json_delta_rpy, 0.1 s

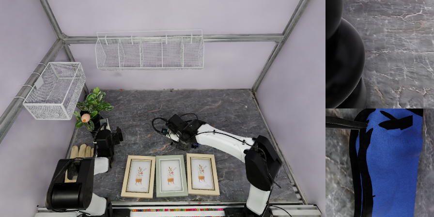R 326 -51 94, 44 -9 -89, 85 -29 44, 66. L 382 346 86, 88 24 -40, 25 -97 -5, 91. Camera -108 67 872, 63 -1 -78, -1 -100 0

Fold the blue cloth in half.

{"right": {"position": {"x": -2.3, "y": 0.4, "z": 14.4}, "rotation": {"roll": 1.3, "pitch": -0.6, "yaw": 0.5}, "grip": 1.00}}
